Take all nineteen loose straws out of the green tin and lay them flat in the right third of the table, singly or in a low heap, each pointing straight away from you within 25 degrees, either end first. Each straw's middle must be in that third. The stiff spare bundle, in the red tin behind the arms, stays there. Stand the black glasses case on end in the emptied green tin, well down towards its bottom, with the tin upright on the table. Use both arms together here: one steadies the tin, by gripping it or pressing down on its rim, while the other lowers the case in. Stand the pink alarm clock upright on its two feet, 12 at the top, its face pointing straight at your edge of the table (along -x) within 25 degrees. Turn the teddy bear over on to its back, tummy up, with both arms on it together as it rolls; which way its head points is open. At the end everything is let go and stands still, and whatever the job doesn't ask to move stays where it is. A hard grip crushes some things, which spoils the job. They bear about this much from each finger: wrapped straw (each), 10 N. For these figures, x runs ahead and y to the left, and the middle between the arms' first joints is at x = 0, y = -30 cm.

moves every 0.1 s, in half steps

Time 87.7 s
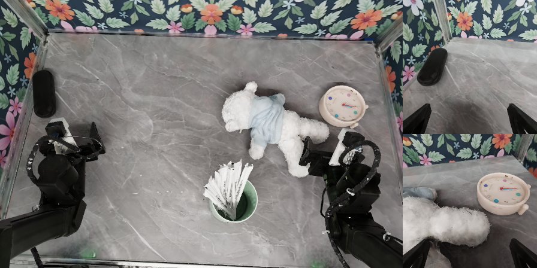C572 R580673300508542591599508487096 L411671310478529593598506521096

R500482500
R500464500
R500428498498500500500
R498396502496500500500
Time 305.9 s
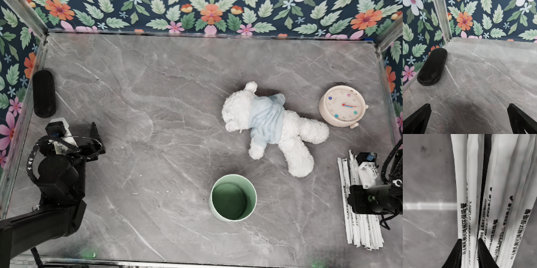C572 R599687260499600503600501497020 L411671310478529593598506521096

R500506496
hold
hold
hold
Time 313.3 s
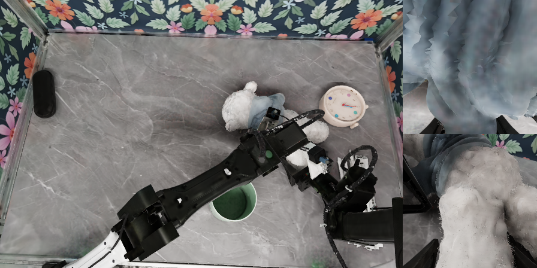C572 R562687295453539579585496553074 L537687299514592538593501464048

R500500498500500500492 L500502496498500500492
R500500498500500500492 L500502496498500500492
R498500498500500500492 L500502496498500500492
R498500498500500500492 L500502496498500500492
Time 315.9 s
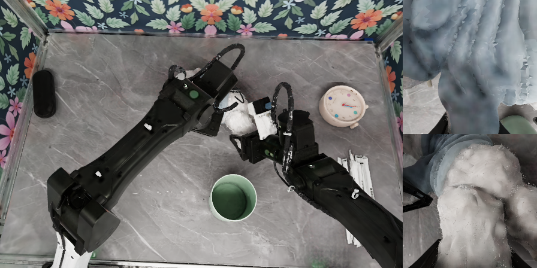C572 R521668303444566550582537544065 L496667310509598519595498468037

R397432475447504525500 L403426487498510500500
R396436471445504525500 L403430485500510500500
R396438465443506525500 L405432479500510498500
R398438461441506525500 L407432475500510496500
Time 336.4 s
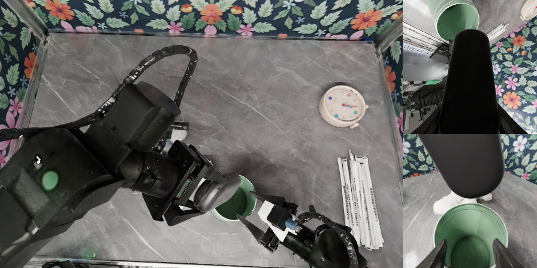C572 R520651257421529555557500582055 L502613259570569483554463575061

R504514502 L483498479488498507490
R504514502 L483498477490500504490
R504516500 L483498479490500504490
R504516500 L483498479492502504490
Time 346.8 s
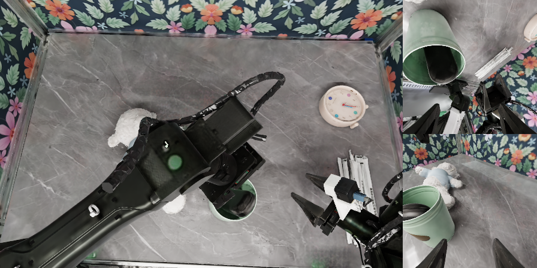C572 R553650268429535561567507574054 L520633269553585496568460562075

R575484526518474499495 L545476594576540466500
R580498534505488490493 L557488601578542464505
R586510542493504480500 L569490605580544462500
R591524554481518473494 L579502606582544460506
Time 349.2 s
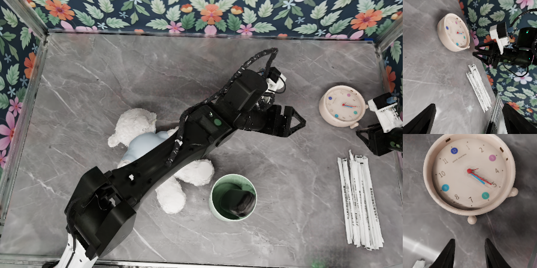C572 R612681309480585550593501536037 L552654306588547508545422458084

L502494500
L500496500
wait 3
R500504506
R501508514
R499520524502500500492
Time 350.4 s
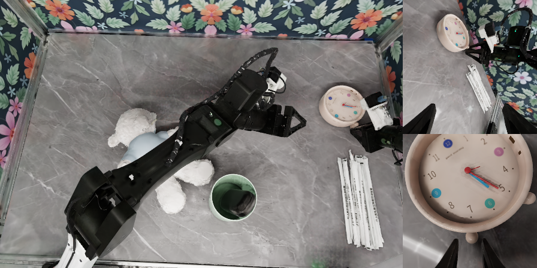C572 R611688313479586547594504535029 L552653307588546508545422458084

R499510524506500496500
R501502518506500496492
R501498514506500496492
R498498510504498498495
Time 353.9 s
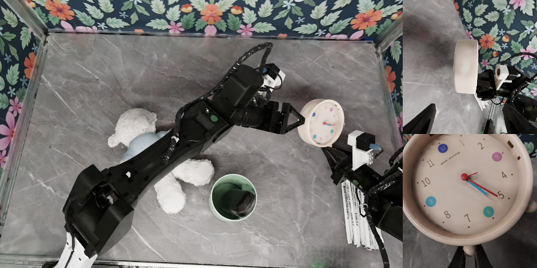C572 R580675297450537578586516548012 L551651307590543505541420456084

R494482498508496500490 L504516502
R496494498 L502518502
R498504498 L502518502
R500504500 L500512502
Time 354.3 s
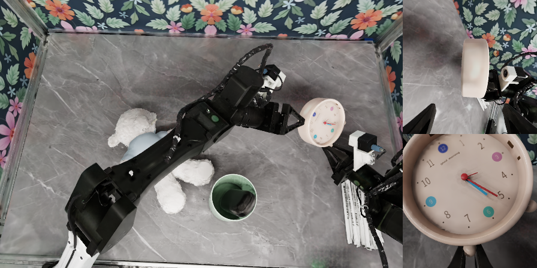C572 R580673297448534578585515550012 L552653307590544505541420456084

R502504500 L500504500
R502504500
R502504500
R502504500
R502504500
R502504500
R502504500
R502504500
R502504500
R502504500
R502504500
R502504500
R502504500
R502504500
L508498502504496498500
L518498503508492496500
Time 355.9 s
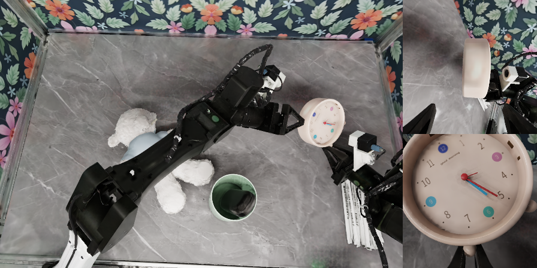C572 R580674297448535578585515550012 L552653308590543506541420455084

L536500504512486491491
L552508505515482487491
L564522503510486492494
L566542503504490496500
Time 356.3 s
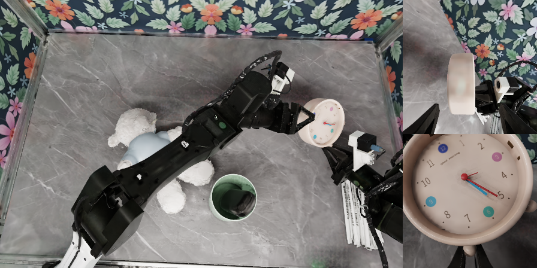C572 R580674297448535578585515550012 L559650309592536514538422451075

L557550509498492502500
L545542514498492502500
L532524508498492502500
L524520501498494502500
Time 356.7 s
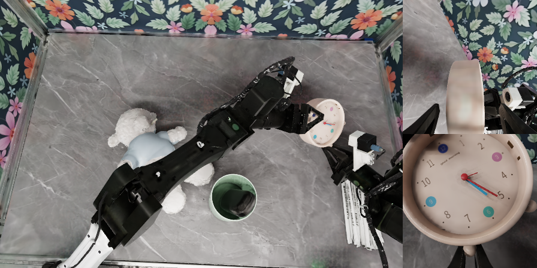C572 R580674297448535578586515549012 L565654311592534517538422450075

L516522495496496504484
L512528493494498506484
L508532494494498506491
L508530492494498506500
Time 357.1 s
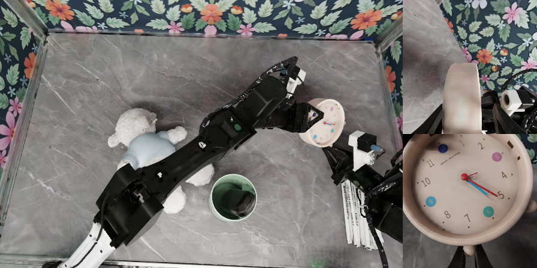C572 R580674297449535578586515549012 L566654312592534517538422450060

L508528492494498506500
L508528492494498506500
L506526492494500504460
L504522494496500504460
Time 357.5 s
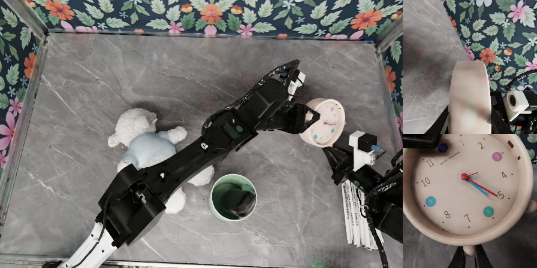C572 R580674297448535578586516549012 L567656312591536518541422452042

L502510494496502502460
L502504494498502500460
L502504494498502500460
L502504494498502500460
R500496502500500500527 L502504494
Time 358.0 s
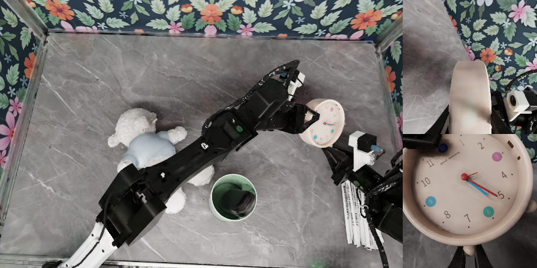C572 R580674297448535578586516549014 L567657312591537518541422453041

R500498502500500500527 L502504494
R500498502500500500522 L502502496
R498496502 L502494496
R498496502 L502494496
R498496502 L502494498
R506492492 L502494496
R511488481 L502494496
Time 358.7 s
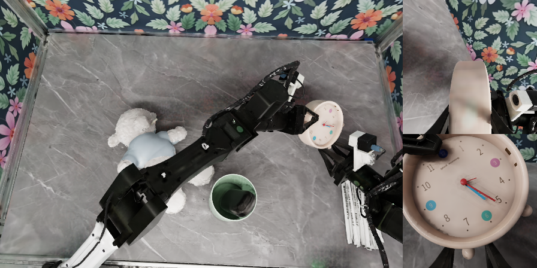C572 R580674297449535578586516549037 L567658311591538518541422454041

R524478461 L496488500502502496490
R535470442 L488482507504502496490
R535472436 L463468518514506495490
R523482435498494502500 L441448529524510495490
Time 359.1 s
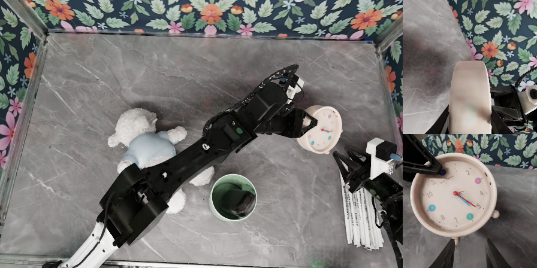C572 R588668291452534581587511547037 L566663308591540512541421454041

R505496446494492506500 L402420533542522498490
R496506454492492508500 L368376547560530497490
R488508467492494508500 L348346542576536500490
R487506475494494508500 L347344530584542504490
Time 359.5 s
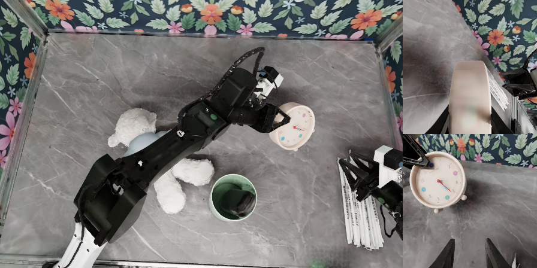C572 R589668287450535579586512549037 L548659313590543507537433436041

R489504483496496506500 L362378505583548516490
R491502486496498506500 L375422486577550526490
R493502488496500506500 L391462475568550539490
R495502488496500506500 L401474475564550543490
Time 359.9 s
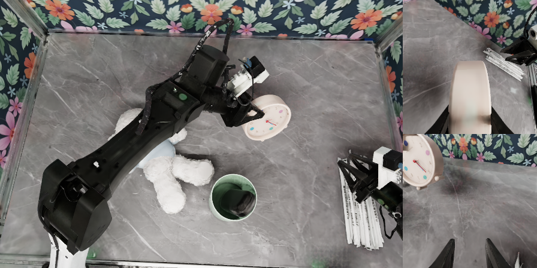C572 R588668286449535579586513550037 L532651312584553501525462411041

R495502488496500506500 L413470474562550547490
R496504490 L413472480562548549490
R496504494 L415494478553544555490
R496502496 L415518472545542562490
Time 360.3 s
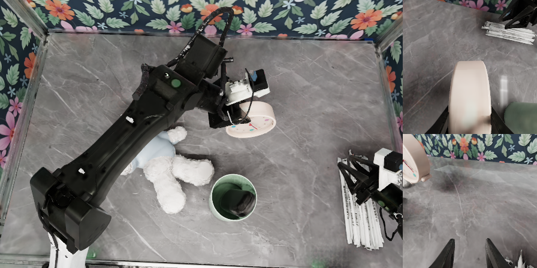C572 R588668285448535578585516550037 L523647309572569499507492401041

L423542472525530555490
L433560473506520548490
L447570479496510536490
R500504498 L457566490493504528490
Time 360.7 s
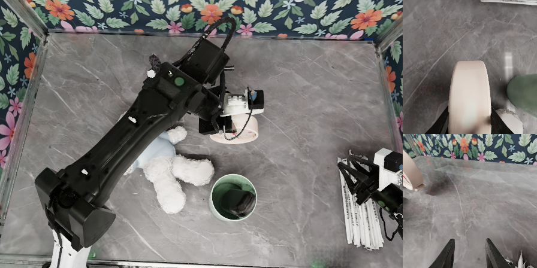C572 R588668285448535578585516550037 L517655305557582495497497400041

R500504498 L468550498497500518490
R500504498 L474542499499500512490
R498504500 L478542501498500510490
R498504500 L482536505502500506490
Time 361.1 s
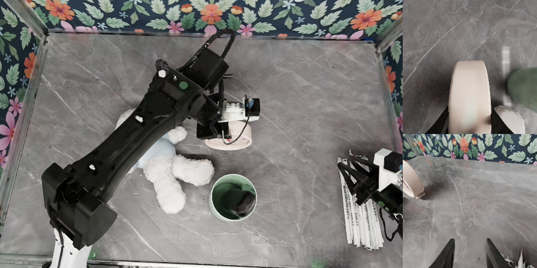C572 R588668285448535578585516550037 L515662304553584492497493400041

L486532509504498504490
L486532509504498504490
L487522511506498504490
L487516513508498502490
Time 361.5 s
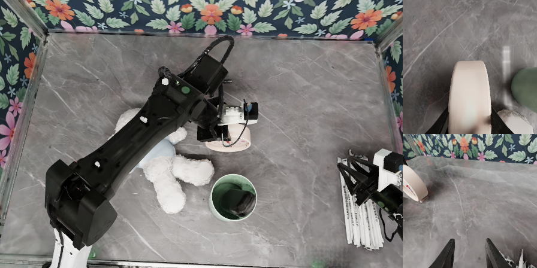C572 R588668284448535578585516550037 L516667304554584492496493400041

L484520509506498504490
L480524505504498508490
L480524505502498508490
L480524505502498508490
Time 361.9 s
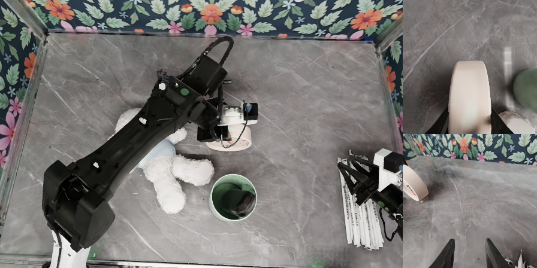C572 R588668285448535578585515550037 L516667304555583493496494400041

L480524505502498508490
L480524507500498508490
L480524507500498510490
L480524507500498510490
L480524507500498510490
L480524507500498510490
L482524507500498508490
L482524505500498508490
L484522503500498508490
L486522503500500508490
L492512502500500506490
L500502500500500502490
hold
L496502504
L496502504500498502517
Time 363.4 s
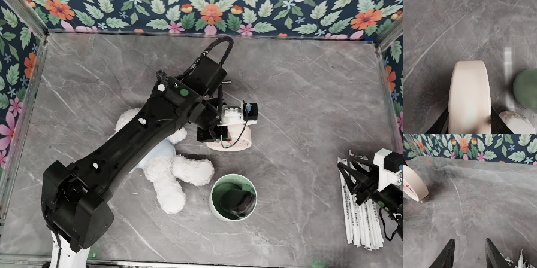C572 R588668285448535578585516549037 L516667304555583493496495400041

L496502504500498502517
L496504504500498502516
L496500500
L496494498
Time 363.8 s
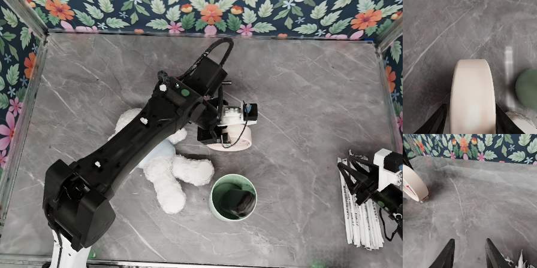C572 R588668285448535578585516549037 L515668305554584494497495400057

L498492498
L498492498500500500519
L498490498500500500519
L492482498500500500511
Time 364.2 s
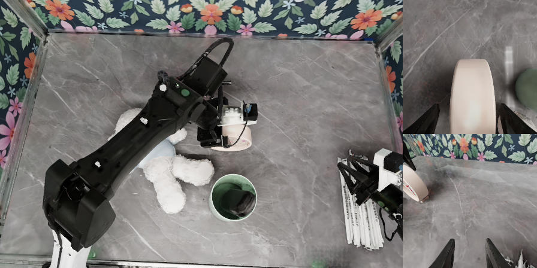C572 R588668285448535578585516549037 L515668304554584494497495400076

L484472499
L472450501
L460426504
L456410508
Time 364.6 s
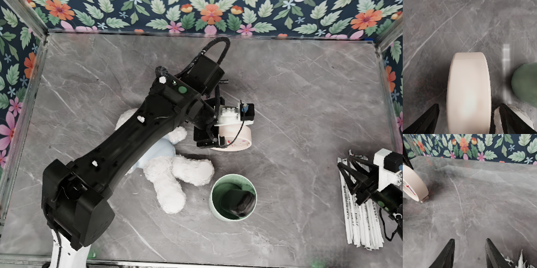C572 R588668285448535578585516549037 L512667304552585492497492400076

L458402508506500494500
L468412500506502494500
L480424493504504494500
L488442491504504494500
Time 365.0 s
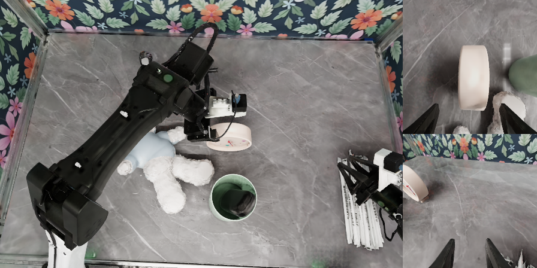C572 R588668285448535578585516549037 L507659306551585493497494400076

L494452492502504494500
L496458494504502492500
L498456498504502492500
L498460498504500492500
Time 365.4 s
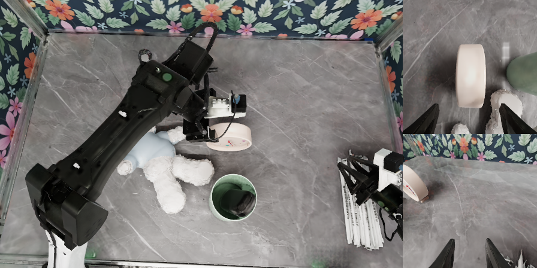C572 R588668285448535578586516549037 L507659305551586492497493400076

L498458498504500492500
L500462500504500492500
L502468500504502494500
L502480500
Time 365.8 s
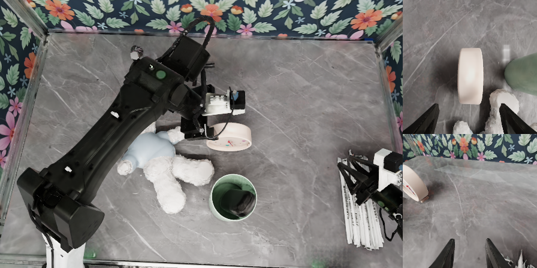C572 R588668285448535578586516549037 L507654305554584494496495400076

L502496498
L500506496
L500508498
L500508498
L500508498
L500506498
L500506498
L498506498
L498506498
L500506498
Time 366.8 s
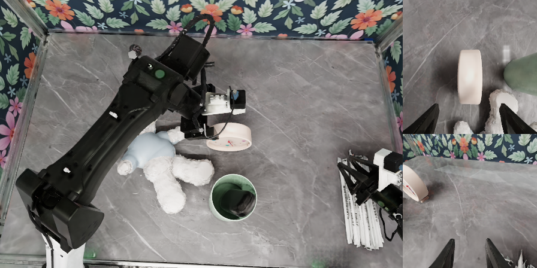C572 R588668285448535578586516549037 L507653305554584493496495400076

L500504500
hold
hold
hold
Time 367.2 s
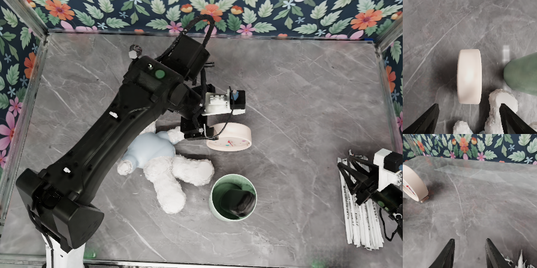C572 R588668285448535578586516549037 L507653305554584493496495400076

hold
hold
hold
hold
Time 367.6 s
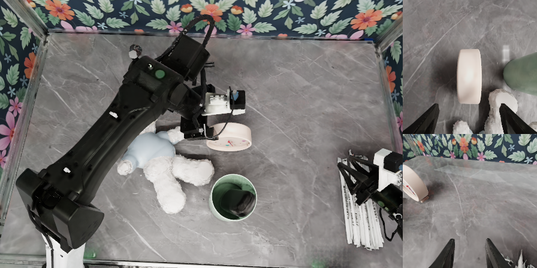C572 R588668285448535578586516549037 L507653305554584493496494400076

hold
hold
hold
hold
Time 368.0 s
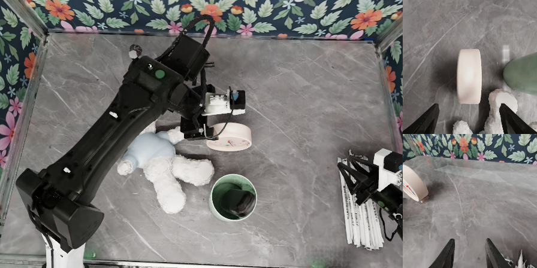C572 R588668285448535578586516549037 L507653305554584493496494400076

done
